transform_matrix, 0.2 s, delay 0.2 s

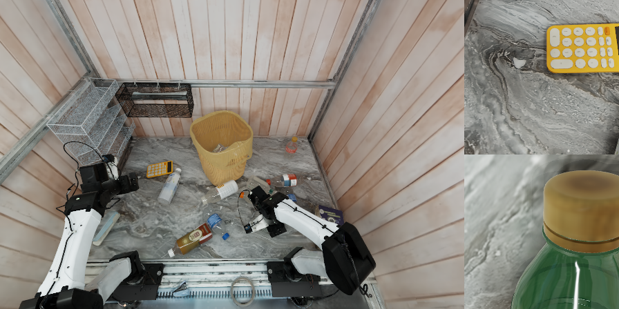R 181 -241 56, 17 -21 -96, 93 36 9, 86. L 292 366 225, 72 14 -68, 20 -98 1, 94. Camera -125 -57 882, 64 -2 -77, -2 -100 1
right matrix: -0.326 0.930 0.170 0.181 0.910 0.358 -0.211 -0.241 -0.257 0.086 -0.962 0.056; gripper: 0.086
left matrix: 0.660 0.203 0.723 0.292 0.144 -0.979 0.144 0.366 0.737 0.009 -0.675 0.225; gripper: 0.094

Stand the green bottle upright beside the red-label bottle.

right matrix: -0.328 0.919 0.219 0.204 0.910 0.370 -0.189 -0.241 -0.255 0.137 -0.957 0.025; gripper: 0.087
left matrix: 0.660 0.203 0.723 0.292 0.144 -0.979 0.143 0.366 0.737 0.009 -0.676 0.226
